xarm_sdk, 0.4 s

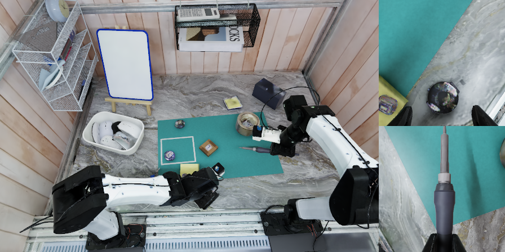R 229 -273 121, 8 20 -98, 93 -37 0, 15. L 130 -22 49, 30 -44 -85, -83 -56 0, 64. Camera -141 43 871, 56 -2 -83, -7 -100 -2
right.set_servo_cartesian([229.4, -272.7, 121.5, -179.9, -12.7, 68.0])
right.set_gripper_position(142)
left.set_servo_cartesian([129.6, -21.8, 49.2, 179.8, -32.2, -55.5])
left.set_gripper_position(623)

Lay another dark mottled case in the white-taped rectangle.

right.set_servo_cartesian([229.3, -272.7, 121.4, -179.9, -12.7, 67.9])
right.set_gripper_position(2)
left.set_servo_cartesian([131.9, -28.8, 53.1, 179.6, -34.0, -54.9])
left.set_gripper_position(636)
